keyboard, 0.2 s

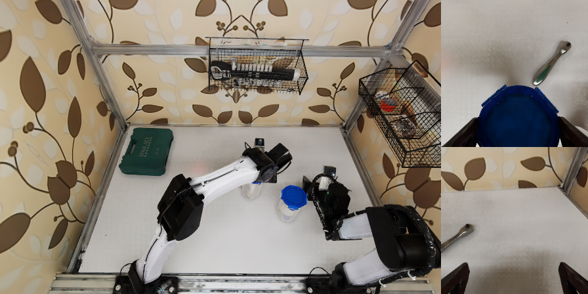R 377 792 494, 8 34 94, 100 1 -9, 95. L 128 735 490, 1 84 55, 100 2 -5, 86. Camera 885, 0 77 64, 100 0 0

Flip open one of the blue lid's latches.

L> a15 r6 s5 e4 l1 x7
